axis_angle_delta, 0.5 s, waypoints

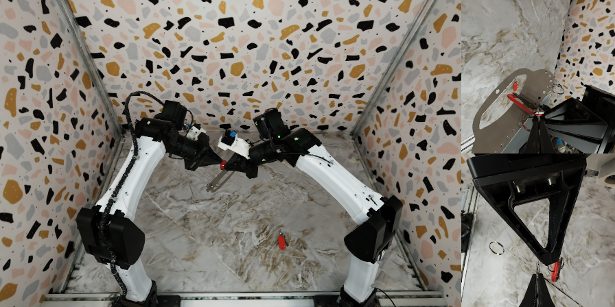R 330 64 279, 9 77 -63, 99 -15 -5, 2. L 346 95 292, 11 -78 -61, 17 -59 79, 2. Camera -115 75 875, 64 -2 -77, -1 -100 2

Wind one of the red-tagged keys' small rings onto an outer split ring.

right position: 0.0 0.0 0.0; rotation: 0.23 -0.39 -0.89 0.7; gripper: 0.0
left position: -0.4 0.1 0.0; rotation: 0.50 0.25 0.83 0.8; gripper: 0.0
